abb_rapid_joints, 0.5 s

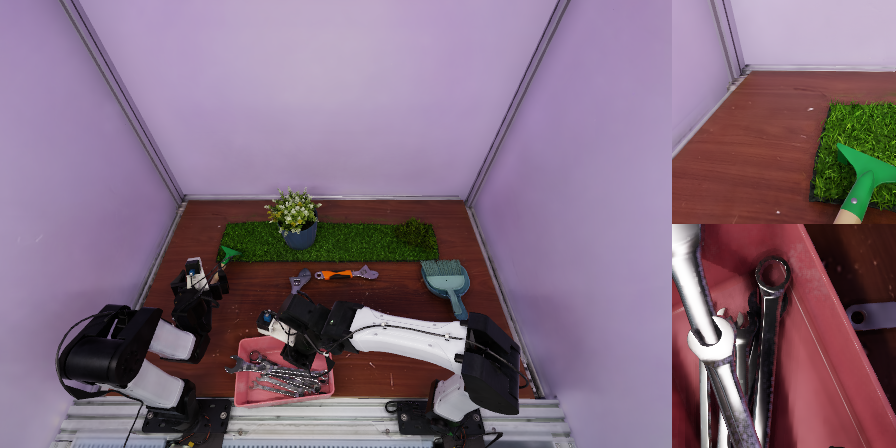R joints 68 88 63 -36 -7 -1, 120 51 129, 7 48 -87, 95 -30 -9, 35. L joints -6 90 8 74 -22 4, 344 335 115, 95 28 -14, 27 -96 -12, 93. Camera -132 -65 886, 65 1 -76, 1 -100 -1
T_ROB_R: MoveAbsJ [67.8,87.6,63.2,-35.9,-7.0,-1.0], vmax, fine, tool0;
T_ROB_R: g_MoveTo 34.7;
T_ROB_L: MoveAbsJ [-5.6,89.9,7.9,73.9,-21.6,4.3], vmax, fine, tool0;
T_ROB_L: g_MoveTo 92.8;

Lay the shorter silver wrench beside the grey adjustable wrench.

T_ROB_R: MoveAbsJ [71.0,87.2,56.9,-24.9,-9.8,-7.2], vmax, fine, tool0;
T_ROB_R: g_MoveTo 33.6;
